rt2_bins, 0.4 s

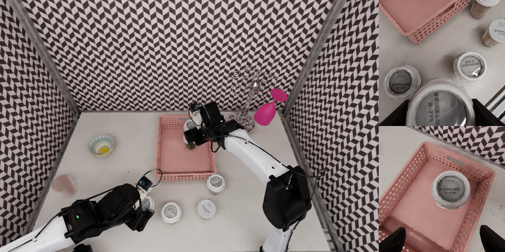R 442 -69 192, 57 33 -75, 50 -86 0, 93. L 164 121 148, 47 -37 -80, -62 -78 0, 72. Camera -104 -26 884, 64 -1 -76, -1 -100 1

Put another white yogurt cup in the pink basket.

0 84 121 120 129 129 143 0 163 112 141 127 129 131 67
